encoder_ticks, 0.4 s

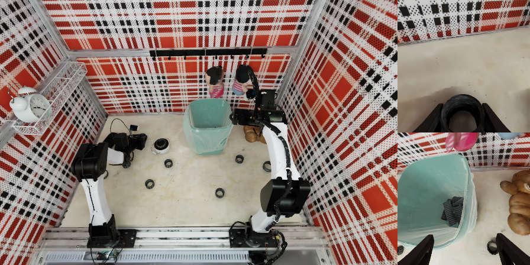R joints -3 93 99 -52 -23 2, 435 -263 299, 66 34 -67, 19 -94 -30, 80. L joints 3 126 58 44 19 8, 540 274 30, 88 -28 -39, -30 -95 1, 44. Camera -129 -86 890, 63 1 -78, 0 -100 -2
2018,3104,3173,1461,1789,2070,80,2077,3478,2710,2545,2263,2134,44

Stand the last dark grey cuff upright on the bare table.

1940,3042,3074,1426,1766,2013,80,2080,3496,2702,2581,2267,2135,0
